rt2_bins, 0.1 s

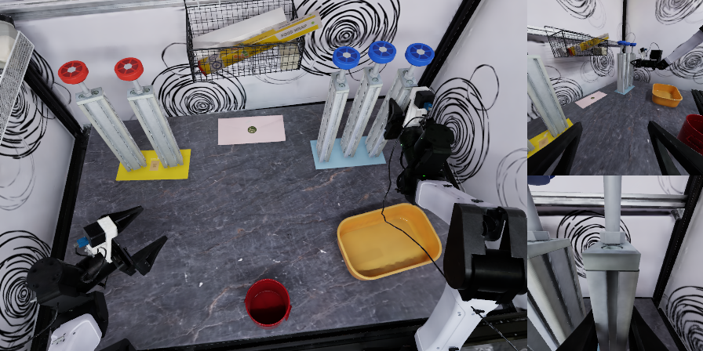R 581 -334 239, 100 8 4, 8 -100 0, 30. L 265 249 227, 67 -74 3, -74 -67 -1, 89. Camera 15 4 865, 50 1 -87, -1 -100 -1

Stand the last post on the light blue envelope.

0 128 128 130 128 125 128 90 128 128 128 128 128 128 11
